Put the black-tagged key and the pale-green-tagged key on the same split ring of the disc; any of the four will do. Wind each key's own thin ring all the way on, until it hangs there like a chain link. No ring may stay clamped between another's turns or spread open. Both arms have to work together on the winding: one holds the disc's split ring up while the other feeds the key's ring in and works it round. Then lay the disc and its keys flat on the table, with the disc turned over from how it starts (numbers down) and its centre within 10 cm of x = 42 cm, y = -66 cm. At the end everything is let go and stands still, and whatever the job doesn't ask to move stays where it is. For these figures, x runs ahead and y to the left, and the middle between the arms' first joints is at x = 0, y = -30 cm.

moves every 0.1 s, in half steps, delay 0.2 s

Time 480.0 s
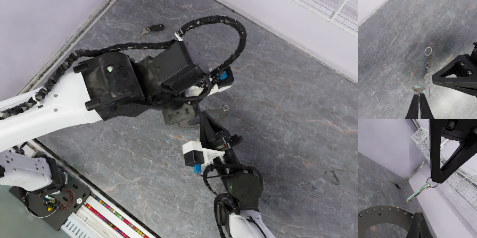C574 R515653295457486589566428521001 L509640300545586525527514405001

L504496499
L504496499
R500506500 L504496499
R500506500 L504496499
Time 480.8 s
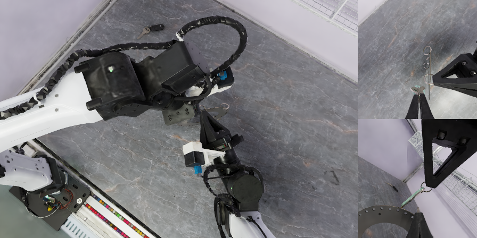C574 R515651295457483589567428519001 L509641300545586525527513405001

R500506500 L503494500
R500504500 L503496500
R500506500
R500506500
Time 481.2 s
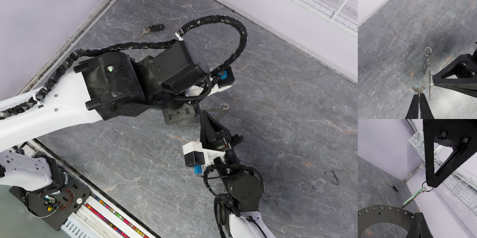C574 R515651295457483589567428519001 L510640300545586525527514405001

R500504500
R500504500
R500504500 L492504496499512496499
R500504500 L482506493498524494499
R500504500 L473510490498534494499
R500504500 L467504485499540491499
R500504500 L470498480499544488499
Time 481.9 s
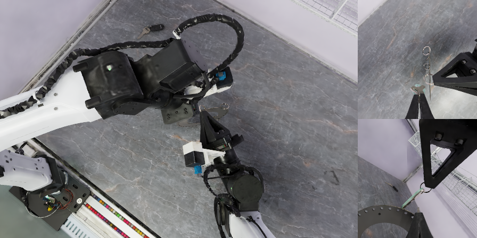C574 R515651295457483589567428519001 L509642300546586522522513403001

R500504500 L472500476498546487499
R500504500 L472502476498548487499
R500504500 L474506474498550487499
R500504500 L473504473498550487499
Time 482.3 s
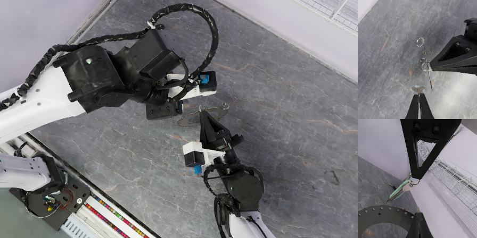C574 R515651295457483589567428519001 L503643299552585512506510401001

R500504500 L473504470498550487499
L475502466498550487499
L474504462496550488499
L481502454495552489499
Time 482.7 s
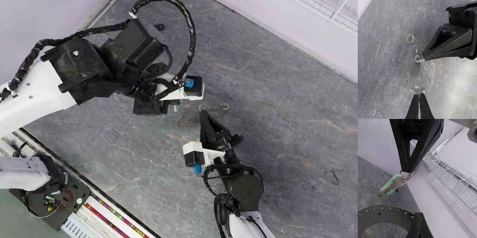C574 R515651295457484589567428519001 L499644299557582500487510401001

L487502448493550490499
L496502444491550491499
L503502443491548491499
L507500445490548493499
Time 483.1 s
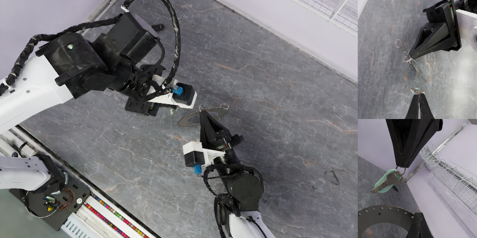C574 R515651295457484589567428519002 L498643296560579488467511406001

L510494446490548490499
L508490447490546490499
L507492445490542493499
L504494448488536494499
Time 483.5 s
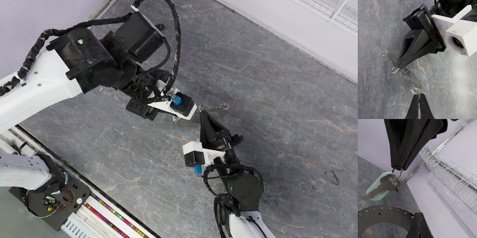C574 R515651295457484589567428519002 L499644292559578477451511413001

L500496456489526495499
L496496458488524497499
L499496458488524497499
L501494457488526497499
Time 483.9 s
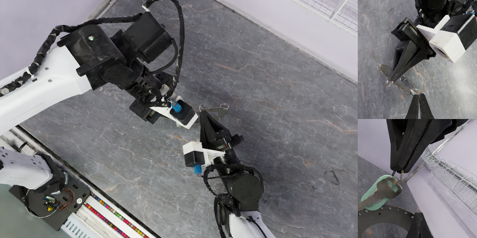C574 R515651295457484589567428519002 L501643288557576467438513423001

L501496457488526497499
L496496461489520498499
L494496468487514499499
L492496471487510499499
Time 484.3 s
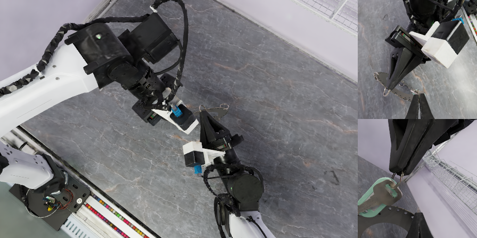C574 R515651295457484589567428519002 L503643286555575462431514429001

L493496473487508499499
L494498475488506501499
L492498476488506501499
L493498478488506501499
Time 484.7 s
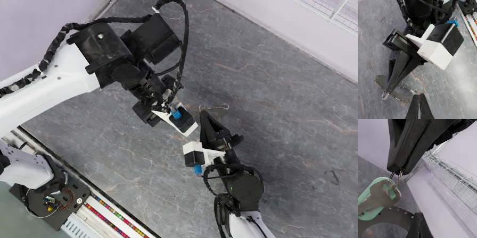C574 R515651295457484589567428519002 L503642285554574460429514431001

L495500484491504501499
L497502490
L499502496
hold
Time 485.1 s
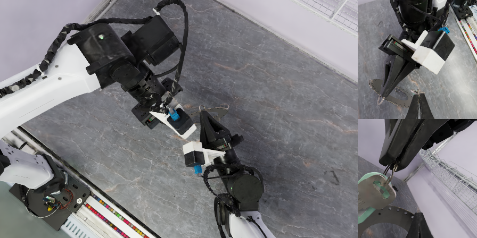C574 R515651295457484589567428519002 L502642282553572456428512432001

hold
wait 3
L487500527
L475498553
L464494573
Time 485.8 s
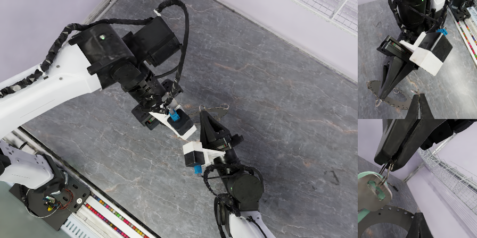C574 R515651295457484589567428519002 L502642282553572455427511432001

L459490582
L456492569
L458496558
L463502547497490500499
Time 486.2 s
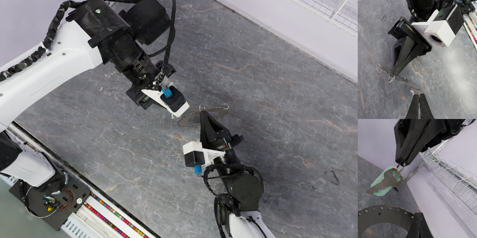C574 R515651295457484589567428519002 L499642292554572456429511431001

L468506541494474499499
L475512533493460500499
L482512533494450499499
L488506538498444497499
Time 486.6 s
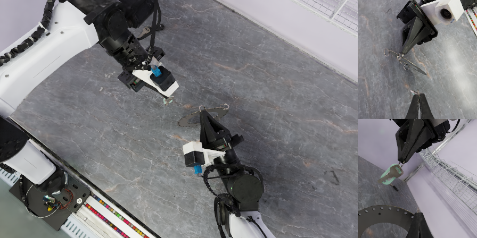C574 R515652295457484589567428519002 L493644303556572459433510427001

L493504545499442496499
L493508552499440496499
L494512556500438497499
L491514559502436499499
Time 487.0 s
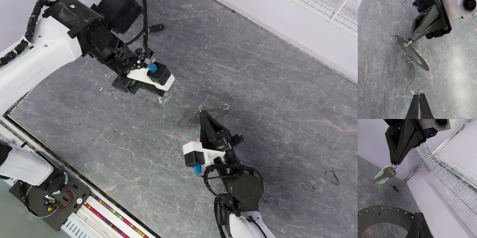C574 R515652295457484589567428519002 L491647305564571469452506413001

L490512561504436499499
L488510565504434499499
L489510570506434498499
L488510571506432498499
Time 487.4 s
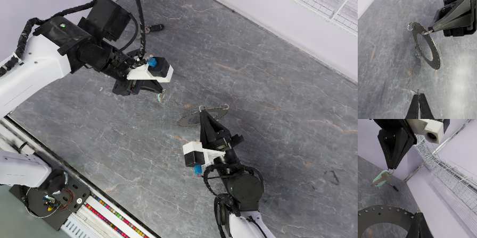C574 R515652295457484589567428519002 L489651309569571484476502403001

L488508571506432498499
L486506572506432498499
L486504572508432497499
L485504571508432497499
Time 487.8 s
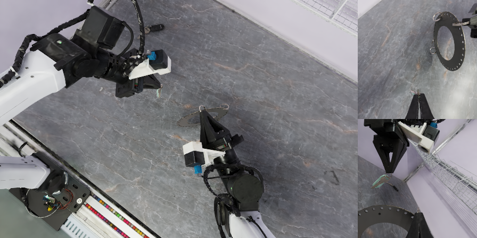C574 R515652295457484589567428519002 L488656314569572501503499400001

L485502571509430496499
L486498569509430496499
L486496569512432496499
L485494571512430496499
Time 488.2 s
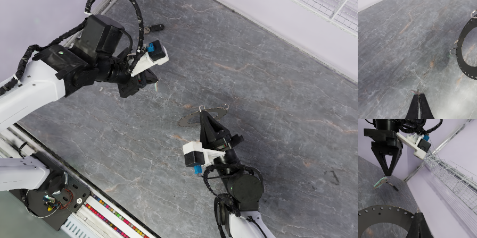C574 R515652295457484589567428519002 L485661321564575518531497405001

L482496570511430495499
L482502567511430495499
L482508567511430495499
L489520563514446492499
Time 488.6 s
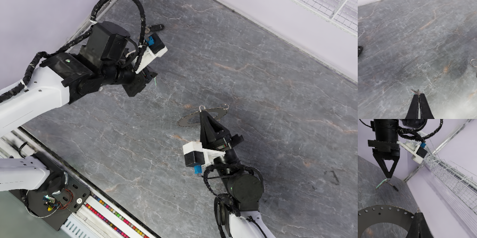C574 R515652295457484589567428519002 L484664326556576534555497416001

L493524558517460490499
L495516551519472489499
L500504547521480487499
L503492545522484486499
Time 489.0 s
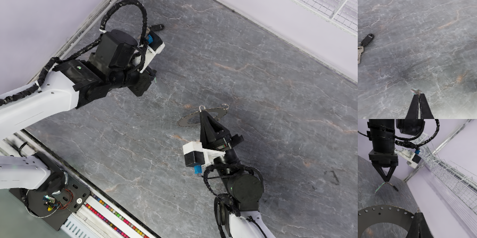C574 R515652295457484589567428519002 L483670330548576544570497428001

L502492540522486486499
L502494536520486490499
L502494536520486490499
L502494536519486491499
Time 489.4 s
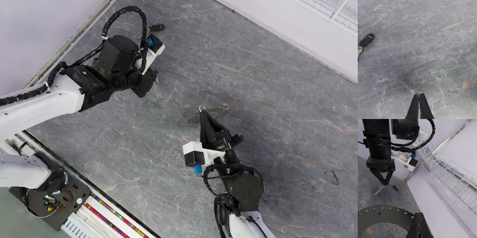C574 R515652295457484589567428519002 L484674332549573547571497430001

L500492534517488490499
L498488531516488491499
L497482530516488491499
L496480528515488494499
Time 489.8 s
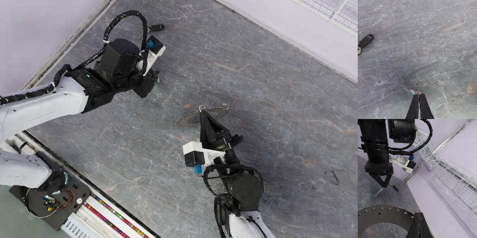C574 R515652295457484589567428519002 L485676333550572549572498430001

L494482526514488495499
L493482525512488496499
L493484525511488495499
L494484522511490495499
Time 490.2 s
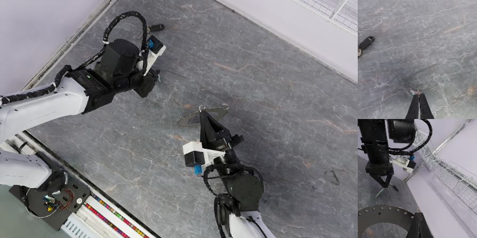C574 R515652295457484589567428519002 L485676334551570550572498430001

L496488515509492496499
L498490511506494498499
L500492507
L501494504
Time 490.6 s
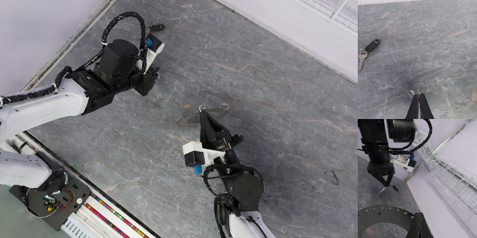C574 R515652295457484589567428519002 L485675336550568555574500433001

L501494502
L502496499
L502496499
L502496499
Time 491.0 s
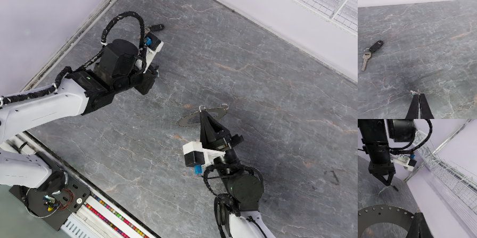C574 R515652295457484589567428519002 L485675337549567556575500434001

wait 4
L500496500
hold
L499510498
L496524495
L492534489
L484544482
L479550475
L478546474
L474544472
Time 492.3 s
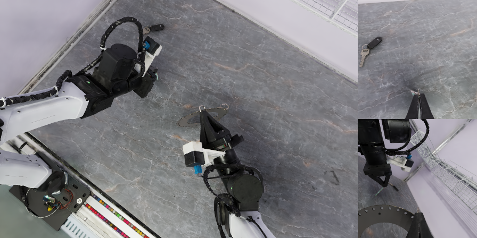C574 R515652295457484589567428519002 L483678335549567556575500434001

L471550467
L472550468494502505499
L470556470490500507499
L469558468490500510499
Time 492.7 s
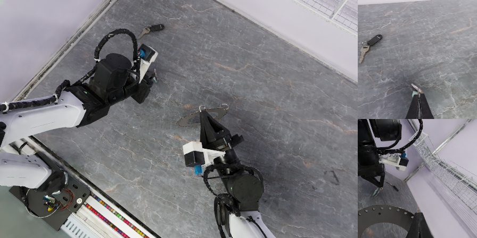C574 R515652295457484589567428519001 L482679333551562559575500434001

L465562466488500511499
L466562468487500512499
L465564469485500513499
L464568467485500516499
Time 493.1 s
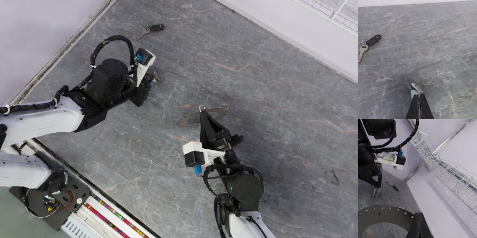C574 R515652295457484589567428519001 L481680331554560560575499433001

L462572466485500516499
L461574464483500517499
L461578464483500517499
L461576464481500519499
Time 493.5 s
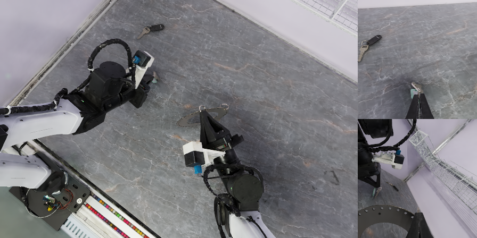C574 R515652295457484589567428519001 L481680331555557561575499433001

L462576466480498520499
L472558476485500516499
L482536486491500511499
L485532489494500509499
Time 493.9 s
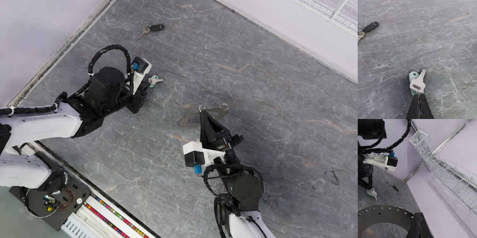C574 R515652295457484589567428519001 L478686328552562558575499434001

L486530491493500508499
L486526491495500506499
L489516495
L495508496
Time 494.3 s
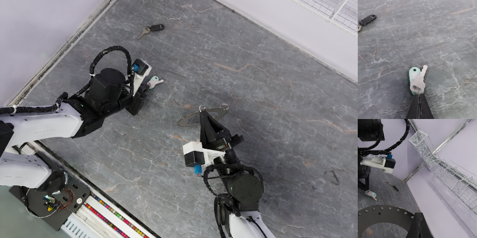C574 R515652295457484589567428519001 L477688327551565556575499434001

hold
hold
hold
L500504500
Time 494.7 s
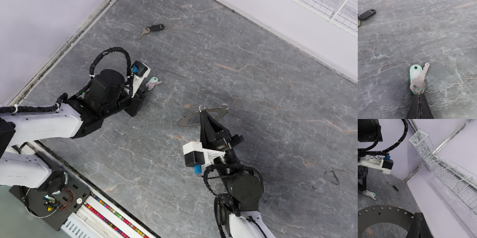C574 R515652295457484589567428519001 L476690326550566556575499434001

L500506500
L500506500
L499506498
L498506497
L496506495
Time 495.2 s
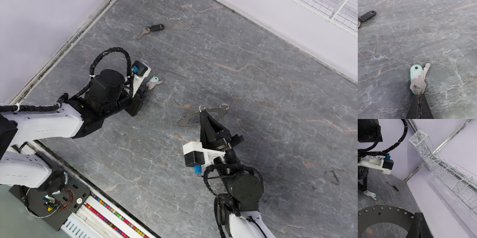C574 R515652295457484589567428519001 L476690327550565556575500434001

L496506495
L498506497
L498506497
L498506497
L498506497
L498506497
L498506497
L498506497
L498506497
L498508497
L498510497
L498510497
L496510495
L496510495
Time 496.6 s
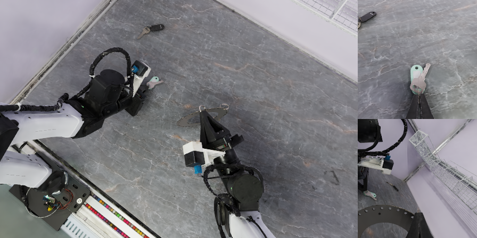C574 R515652295457484589567428519001 L476690327551565557575500434001

L495510494
L495510494
L495510494
L495510494
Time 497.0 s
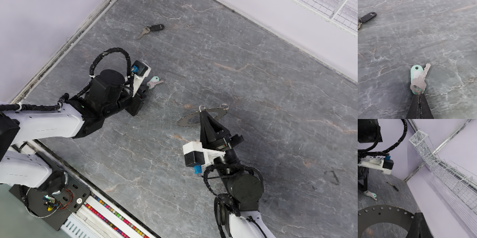C574 R515652295457484589567428519001 L476690327551565557575500434001

L496510495
L495510494
L496508495
L496508495
L496508495
L496508495
L498506497
L498506497
L498506497
L498506497
L498506497
L498506497
L498506497
L498506497
L498506497
L498506497
L498508497
L498510497
L498510497
L496510495
L496510495
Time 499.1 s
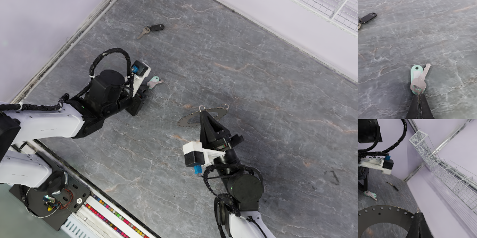C574 R515652295457484589567428519002 L476690327551564557575500434001

L496510495
L496510495
L496510495
L495510494
L495510494
L495510494
L495510494
L495510494
L495510494
L495510494
L495514494
L494516492
L494516492
L494516492
L494516492496500505499
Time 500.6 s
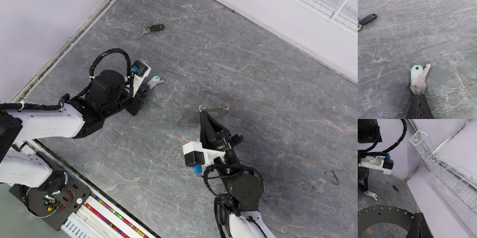C574 R515652295457484589567428519002 L477690327551564558575500434001

L494516492495500506499
L493516490494500505499
L493516490494500505499
L493516490494500505499
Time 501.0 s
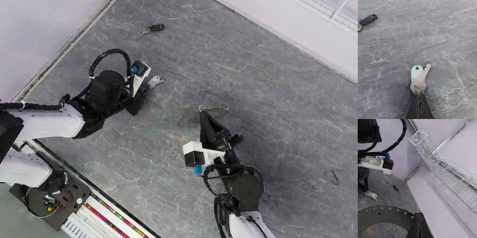C574 R515652295457484589567428519002 L477690327552563558575500434002

L493516490495500506499
L493516490495500506499
L493516490494500505499
L493516490494500505499
L493516490494500505499
L493516490494500505499
L495512494495500506499
L496506495495500506499
L498502497495500506499
L499498498494500505499
L499498498495500504499
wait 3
